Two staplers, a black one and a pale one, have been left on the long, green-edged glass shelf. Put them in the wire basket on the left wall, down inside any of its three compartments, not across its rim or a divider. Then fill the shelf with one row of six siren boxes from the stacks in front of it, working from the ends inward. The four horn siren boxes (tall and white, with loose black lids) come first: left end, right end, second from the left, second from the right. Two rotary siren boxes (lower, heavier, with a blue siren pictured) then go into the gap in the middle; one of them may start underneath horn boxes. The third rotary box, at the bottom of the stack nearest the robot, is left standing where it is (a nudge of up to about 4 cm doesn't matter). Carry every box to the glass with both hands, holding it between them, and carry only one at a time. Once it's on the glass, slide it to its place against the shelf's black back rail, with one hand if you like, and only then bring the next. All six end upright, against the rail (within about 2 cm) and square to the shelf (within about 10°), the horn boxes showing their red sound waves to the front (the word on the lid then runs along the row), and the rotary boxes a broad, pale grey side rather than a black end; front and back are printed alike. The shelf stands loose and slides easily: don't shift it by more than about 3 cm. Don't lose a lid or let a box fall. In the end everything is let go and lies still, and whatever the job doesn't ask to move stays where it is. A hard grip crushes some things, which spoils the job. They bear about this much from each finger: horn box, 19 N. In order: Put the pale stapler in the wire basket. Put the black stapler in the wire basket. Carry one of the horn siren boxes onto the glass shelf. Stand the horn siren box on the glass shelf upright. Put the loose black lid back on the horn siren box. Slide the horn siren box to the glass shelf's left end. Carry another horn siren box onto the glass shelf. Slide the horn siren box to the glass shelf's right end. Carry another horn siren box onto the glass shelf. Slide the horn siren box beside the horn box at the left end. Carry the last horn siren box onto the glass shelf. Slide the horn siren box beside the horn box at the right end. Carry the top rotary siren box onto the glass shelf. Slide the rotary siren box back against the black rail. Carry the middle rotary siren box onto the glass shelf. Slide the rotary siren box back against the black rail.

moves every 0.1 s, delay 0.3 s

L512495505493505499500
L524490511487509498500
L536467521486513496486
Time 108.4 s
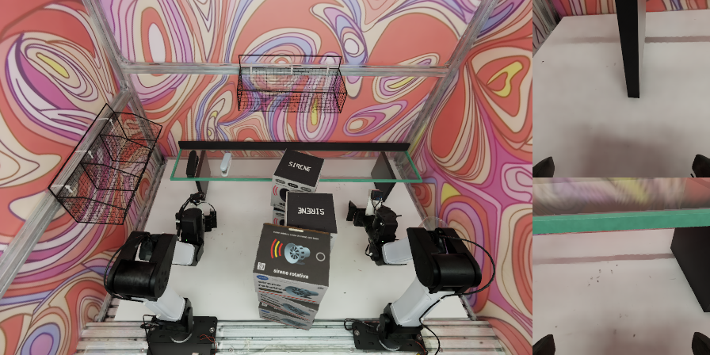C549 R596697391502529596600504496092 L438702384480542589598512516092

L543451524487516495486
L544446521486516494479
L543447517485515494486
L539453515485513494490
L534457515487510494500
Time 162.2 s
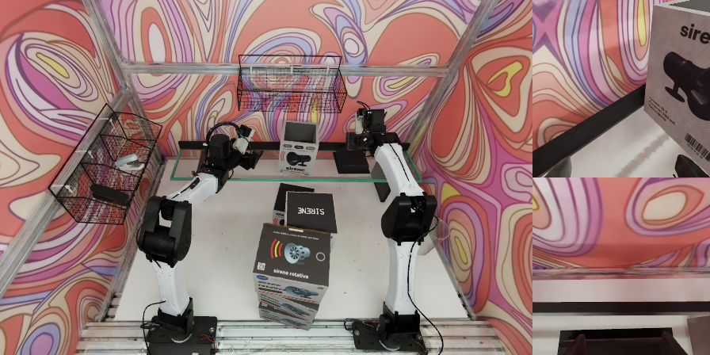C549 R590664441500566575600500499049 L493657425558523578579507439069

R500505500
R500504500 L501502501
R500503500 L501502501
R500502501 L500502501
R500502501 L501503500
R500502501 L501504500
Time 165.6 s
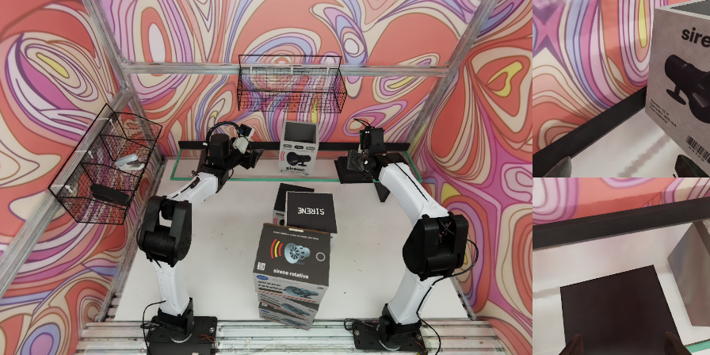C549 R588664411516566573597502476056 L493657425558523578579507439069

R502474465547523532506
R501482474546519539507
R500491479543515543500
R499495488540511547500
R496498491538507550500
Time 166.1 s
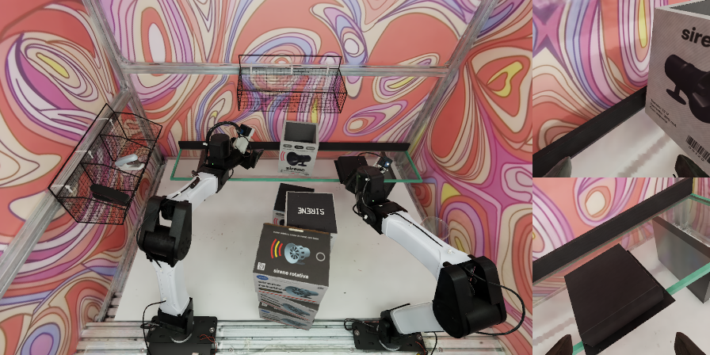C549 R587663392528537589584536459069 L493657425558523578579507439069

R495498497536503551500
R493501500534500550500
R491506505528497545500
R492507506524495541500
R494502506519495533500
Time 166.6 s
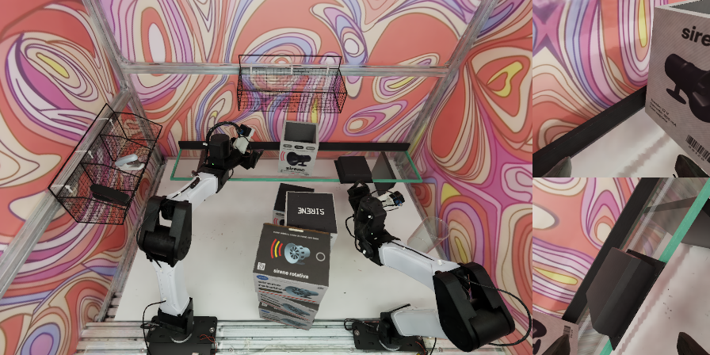C549 R587670386526515595546585474072 L493657425558523578579507439069

R496501505515496526500
R499497503510497517500
R499497502507498510500
R500498501504499506500
R501500501502499503500
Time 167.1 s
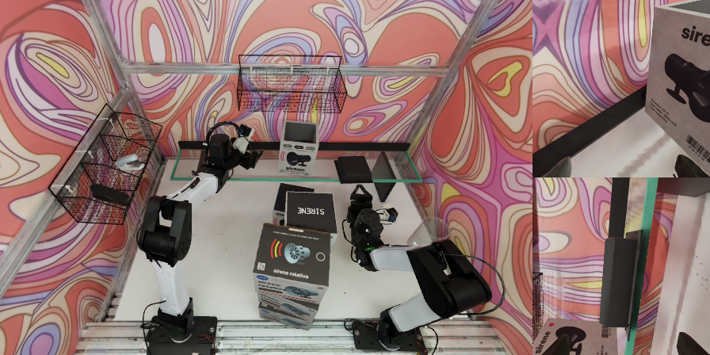C549 R585676387519505598508600494072 L493657425558523578579507439069

R501504501
R501504501
R501504501
R500503500
hold
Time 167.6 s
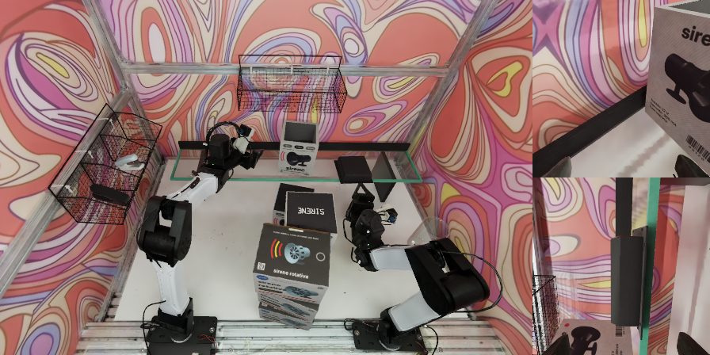C549 R585674388518501598501600498072 L493657425558523578579507439069

hold
hold
hold
R501504511501498500495
R502507522501495500495
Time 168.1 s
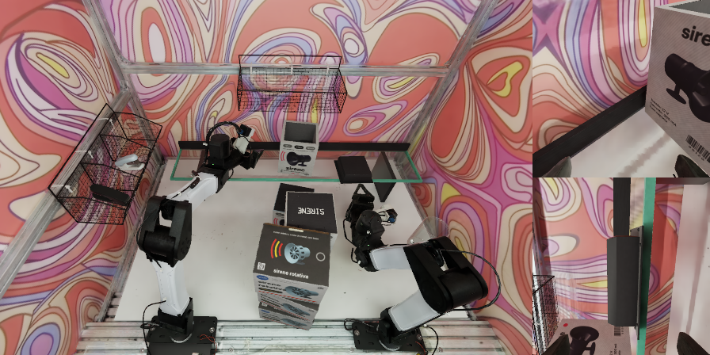C549 R585675388518502598501600498072 L493657425558523578579507439069

R505511530501495500494
R505504533502495501494
R501495529504495501494
R499491526504496501494
R498489520504497501494
R498490518503498501494
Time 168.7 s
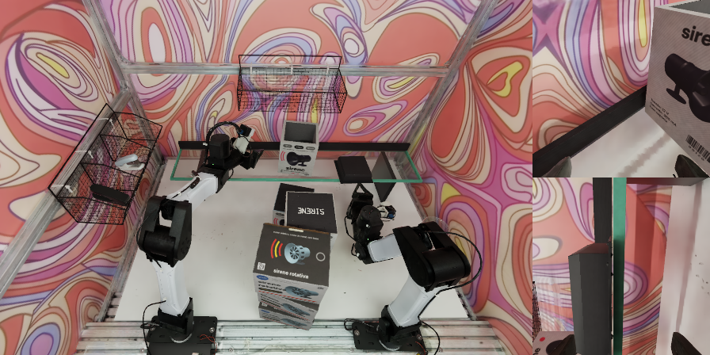C549 R588682396515505599501600494063 L493657425558523578579507439069

R499492511503499500494
R499494508502500500494
R499495505501500500494
R499494504501500500494
R499493504502500500494
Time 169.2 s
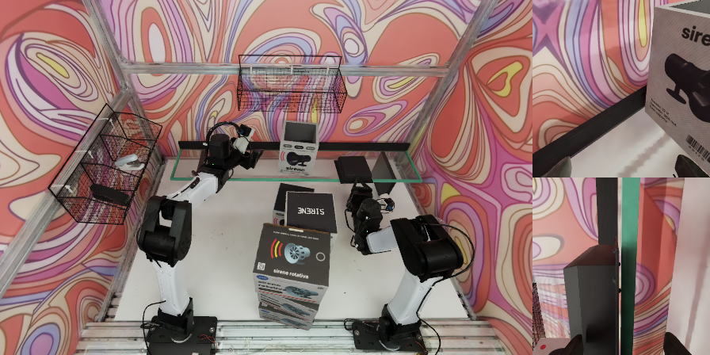C549 R588681402513503599500600497052 L493657425558523578579507439069

R499493504502500500494
R499494503501500500494
R499497502500500500494
R500499501500500500494
R500500500500500500494
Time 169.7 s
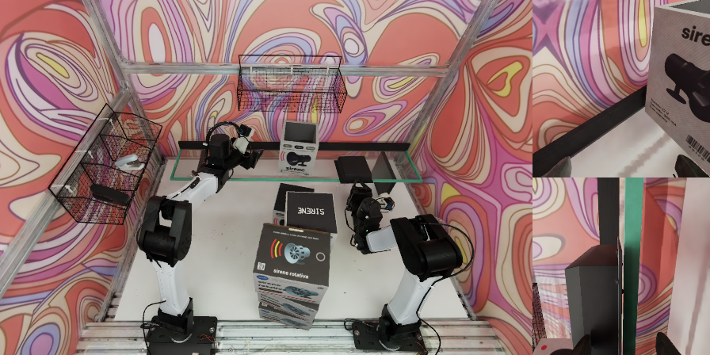C549 R588680403513502599500600498041 L493657425558523578579507439069

R500501500499500500494
R500501500499500500494
R500501500500500500494
R500499500500500500494
R500498500501500500494
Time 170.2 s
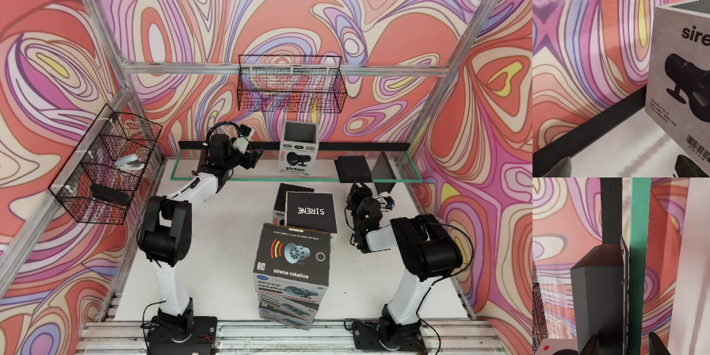C549 R588680403513502599500600498031 L493657425558523578579507439069

R500499500501500500494
R500499500501500500494
R500499500501500500494
R500499500501500500494
R500499500501500500494
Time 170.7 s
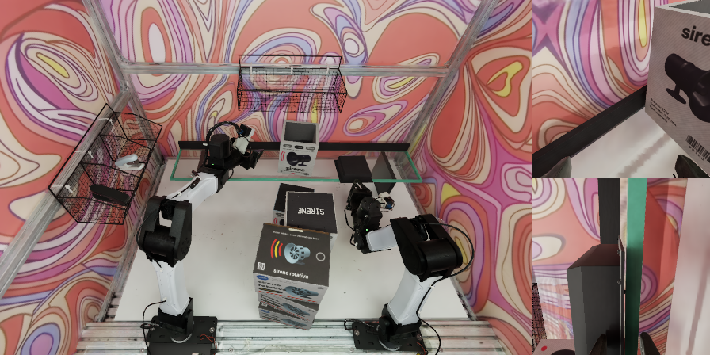C549 R588680403513502599500600498020 L493657425558523578579507439069

R500499500500500500495
R500500500500500500495
hold
hold
hold
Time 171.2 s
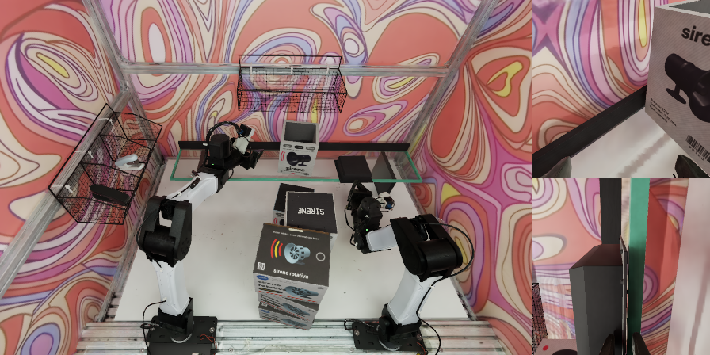C549 R588680403513502599500600498009 L493657425558523578579507439069

hold
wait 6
R500500500500500500495
R500499500500500500495
R500499497
R500499494
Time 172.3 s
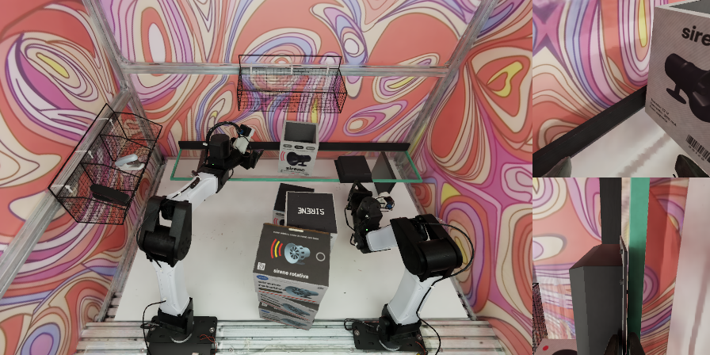C549 R588680403513502599500600498004 L493657425558523578579507439069

R500499486
R500500478500500500507
R500501475
R500501477
R498502484499500500514
R497503489498500500507
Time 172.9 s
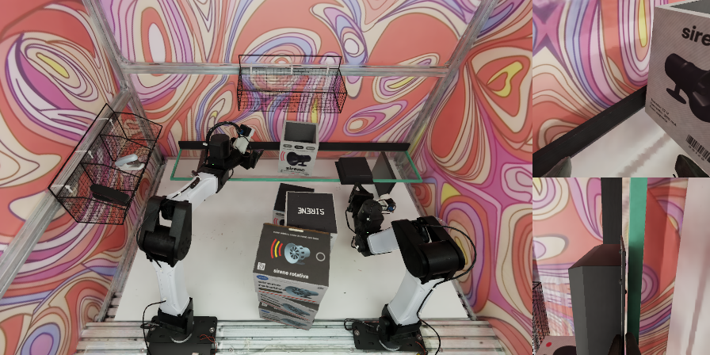C549 R588680400513501599500600499002 L493657425558523578579507439069

R497501493498500499521
R498499495498501499517
R497493495499501500532
R496489495499500500521
R497486500500500500519
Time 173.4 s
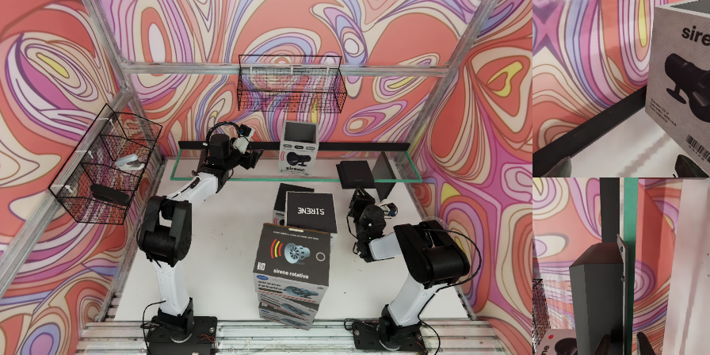C549 R588680396512502599500600498022 L493657425558523578579507439069

R498486504500500500510
R499491513
R501495517499501500500
R501499513
R501506507
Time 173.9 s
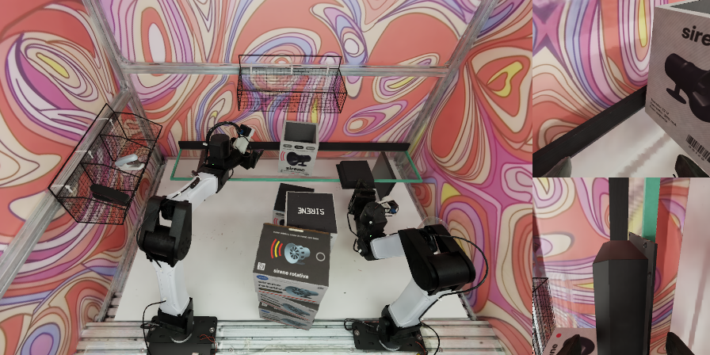C549 R588676397512501599500600499056 L493657425558523578579507439069

R502509501497501499500
R502505500
R502505500
R502505500
R502505500
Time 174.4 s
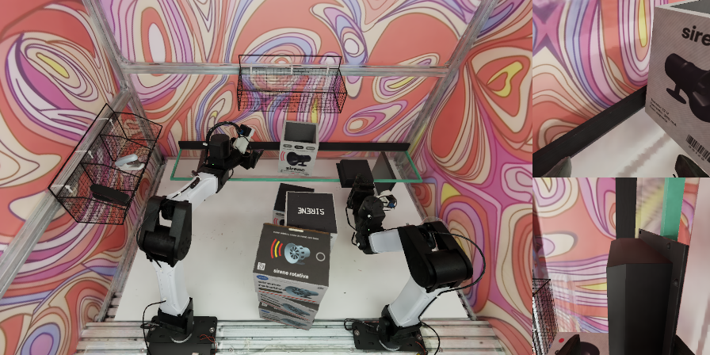C549 R587674401512500599500600500057 L493657425558523578579507439069

R502504500
R501502500
hold
hold
hold
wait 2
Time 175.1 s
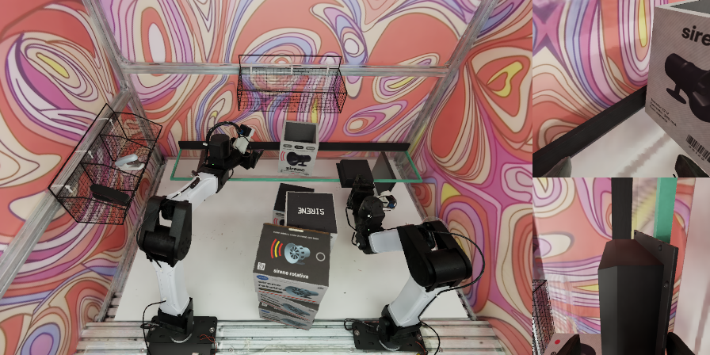C549 R587675401512501599500600499057 L493657425558523578579507439069

R501499504500500500495
R501499510500500500495
R501498509500500500494
R501499507500500500494
R500500502500499500494
R500500501500499500494
R499503501499499500494
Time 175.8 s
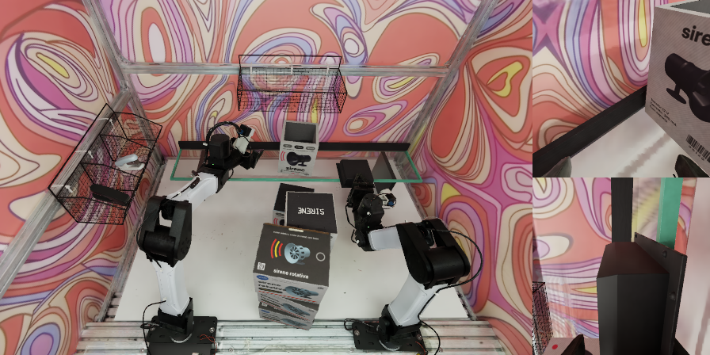C549 R588675403513502599501600498050 L493657425558523578579507439069

R499506501497500500494
R499491498499500500494
R498474496502499500494
R498473496502499501494
R498477497503499501495
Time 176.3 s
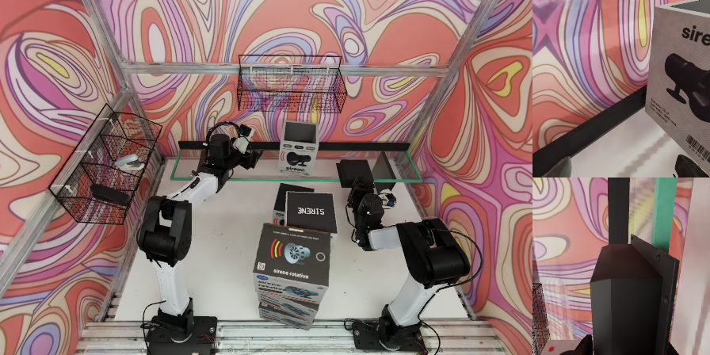C549 R588676403513503599501600497039 L493657425558523578579507439069

R497483499503499501500
R497487499503499501500
R497484499504499501507
R497482499506499501500
R498482500506499501500
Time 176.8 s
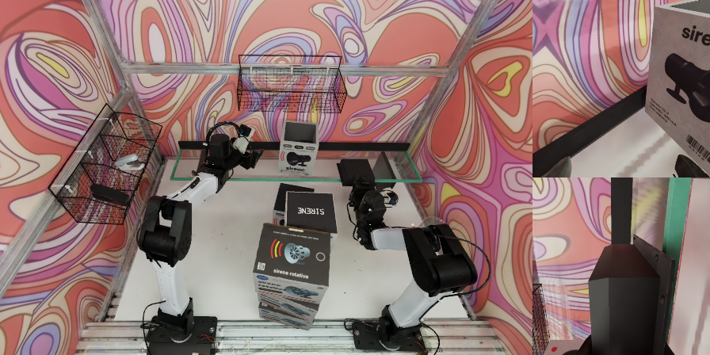C549 R588674402513506599501600494036 L493657425558523578579507439069

R498484500505499501500
R499487500505500501500
R499491500504500501500
R500496500
hold
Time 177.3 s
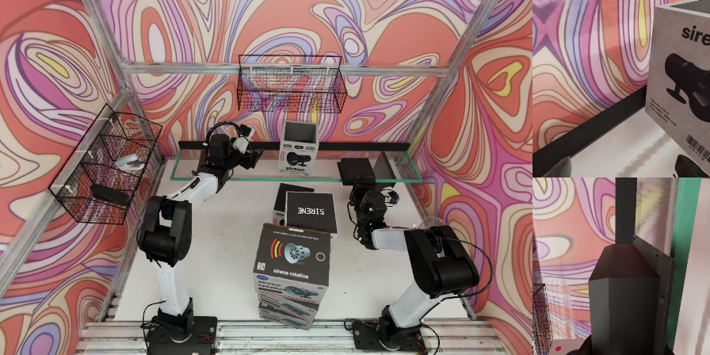C549 R588672402513504599501600495036 L493657425558523578579507439069

hold
R500502500
R500503500
R500503500
R500503500
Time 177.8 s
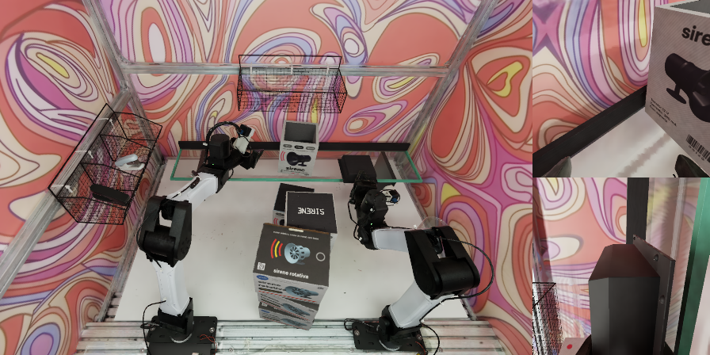C549 R588669402513501599500600499036 L493657425558523578579507439069

R500503500
R500503500
R500503500
R500503500
R500503500
R500503500
R500503500
R500503500
R497491497495500493500
R494480494492500486500
R488471493490498475500
R485465494491497466500
R485473495489497460500
R486484495486497456500
R487486494486497454500
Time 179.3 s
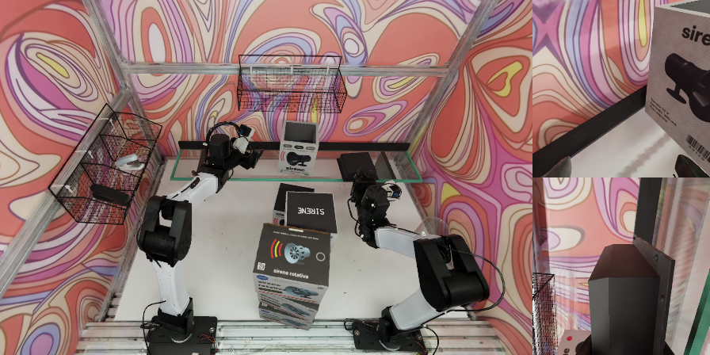C549 R586662401511503599512599495036 L493657425558523578579507439069

R488481492487496454500
R488477491488495454500
R488474490489495454500
R488475489490494454500
R488478488490493453500
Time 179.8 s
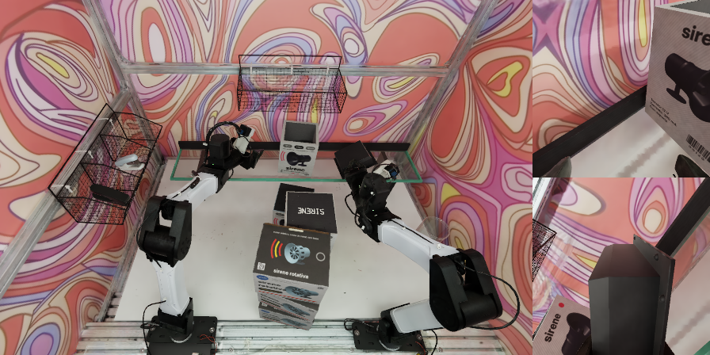C549 R579652400507510599558581488036 L493657425558523578579507439069

R488479488490493453500
R488478488491493454500
R487476489492493454500
R488476489494494454500
R488476490495494454500
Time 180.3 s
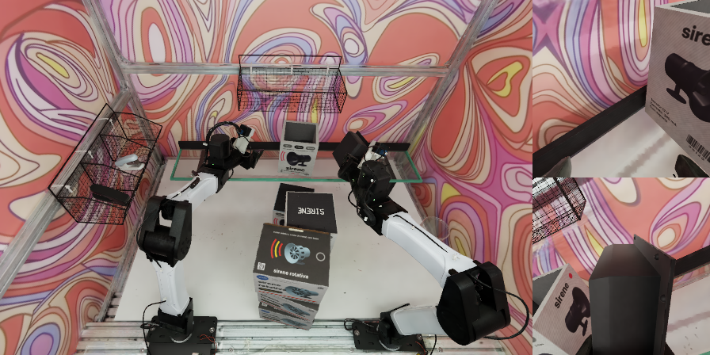C549 R572642398503515599591539491036 L493657425558523578579507439069

R488477491495495453500
R486478493495495453500
R485480496496496453500
R483487499495496453500
R483492500494496453500
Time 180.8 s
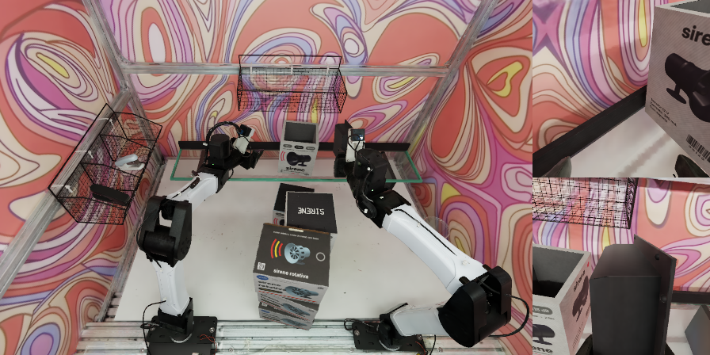C549 R565631395501518598599488501036 L493657425558523578579507439069

R481493501493495453500
R480492501494494453500
R478493501494493454500
R477497502493492454500
R473503505492490455500
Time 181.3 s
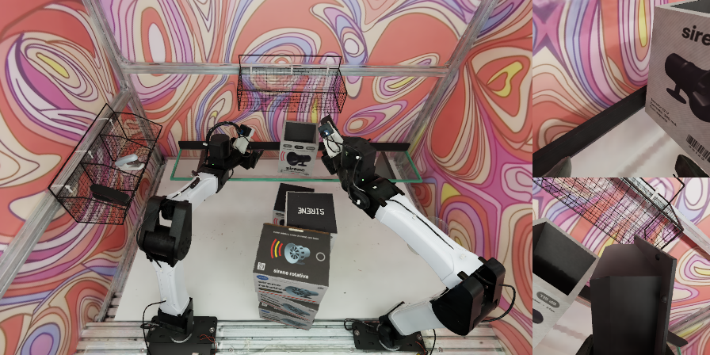C549 R556623395501519598579439511036 L493657425558523578579507439069

R470507507491489456500
R465513512491489459500
R460516515491489462500
R464518514492491470500
R471518511493493477500
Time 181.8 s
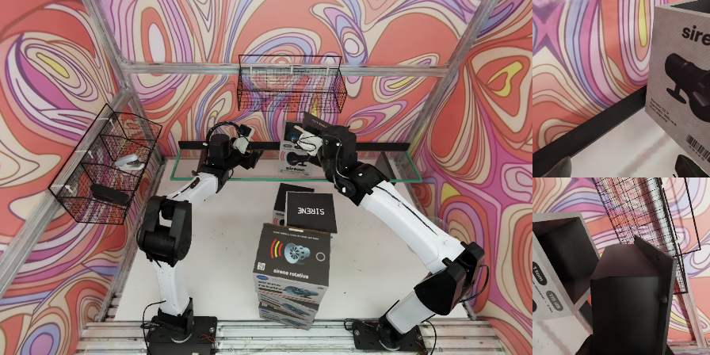C549 R543620397498525597537410524036 L493657425558523578579507439069

R486513505495496485500
R496507501497498490500
R501502498499500494500
R501500498499500497500
hold
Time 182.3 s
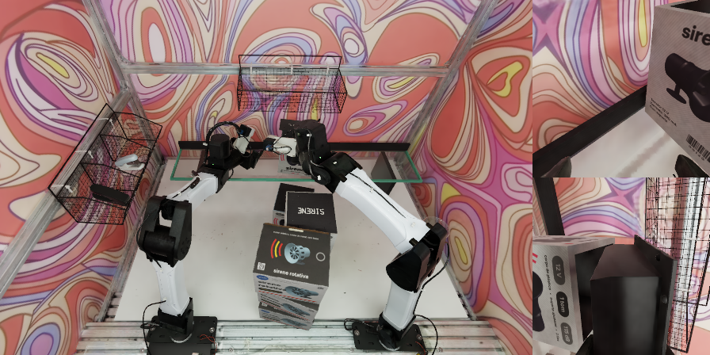C549 R530625403495533594506406533036 L493657425558523578579507439069

hold
hold
hold
hold
hold
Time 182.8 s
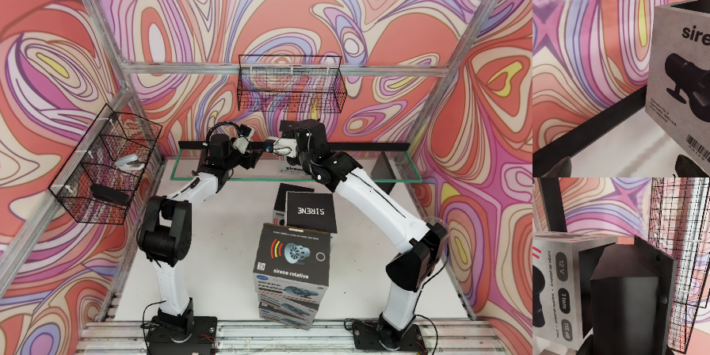C549 R530625403495533594503406534036 L493657425558523578579507439069

hold
hold
hold
hold
R502504511501501501500
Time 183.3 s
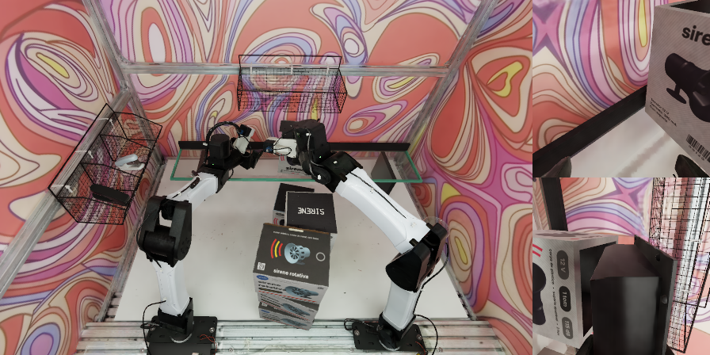C549 R530625402496534594503406534036 L493657425558523578579507439069

R505506522
R507508528501502502500
R509507530501502503500
R509506525501501504500
R505505520501499504500
R502504517502498504500
R501505517502498504500
R501506516502498504500
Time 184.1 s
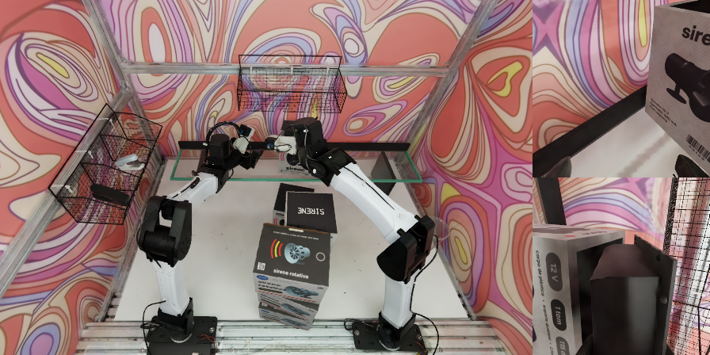C549 R532630411500536593503407536036 L493657425558523578579507439069

R501508515501498503500
R502511514
R502514513
R502513510
R502511508
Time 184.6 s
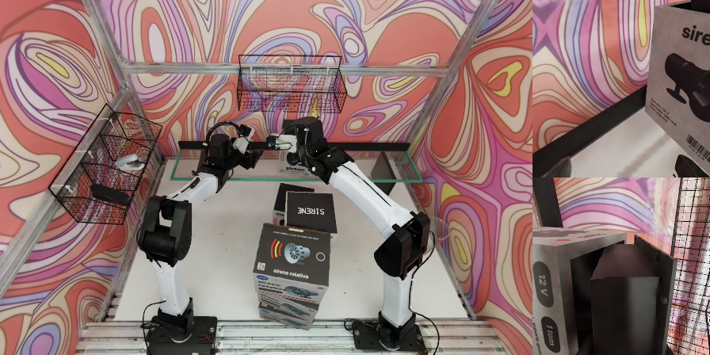C549 R533633415499535594505406535036 L493657425558523578579507439069

R501508506
R501506506
R501507505
R502506504
R501504503
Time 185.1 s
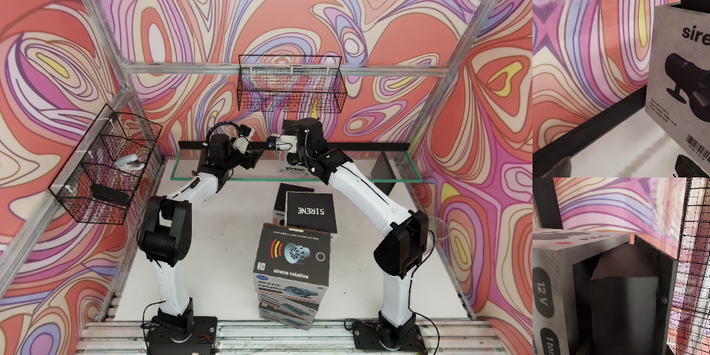C549 R533635417498534594505406534036 L493657425558523578579507439069

hold
hold
hold
hold
hold
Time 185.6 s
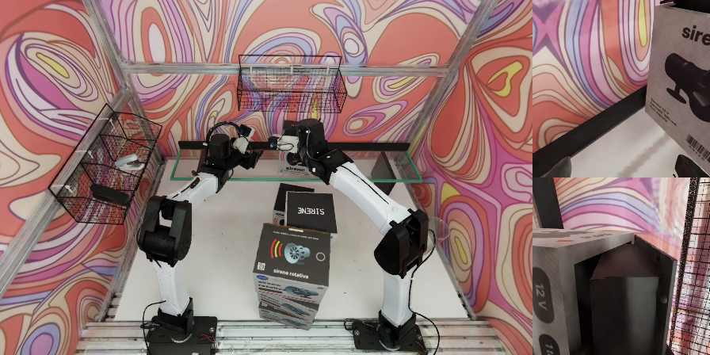C549 R534636418497534594506406535036 L493657425558523578579507439069

R501499501499501499515
R501496503499501499515
R502494494499502499509
R503498484498502499500
R503495468498501499500
